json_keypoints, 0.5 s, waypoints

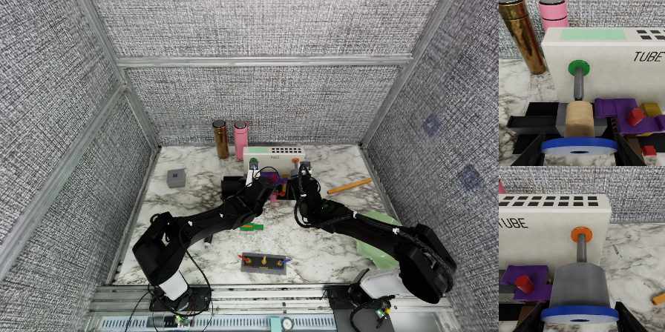R 374 -128 190, 91 -2 -42, -3 -100 -1, 62. L 380 45 189, 91 -3 -41, -3 -100 1, 61. Camera -118 64 887, 63 0 -78, -1 -100 -1
{"right": {"points": [264.9, -124.9, 239.8, 375.3, -87.0, 190.3, 372.9, -168.5, 189.6]}, "left": {"points": [270.5, 49.0, 238.3, 378.6, 4.9, 189.1, 381.0, 85.9, 188.4]}}

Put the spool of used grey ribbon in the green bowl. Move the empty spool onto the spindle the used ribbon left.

{"right": {"points": [239.7, -126.0, 239.9, 349.2, -110.3, 189.2, 347.5, -150.8, 189.2]}, "left": {"points": [244.6, 52.4, 239.1, 353.0, 30.3, 188.6, 353.8, 70.6, 188.6]}}
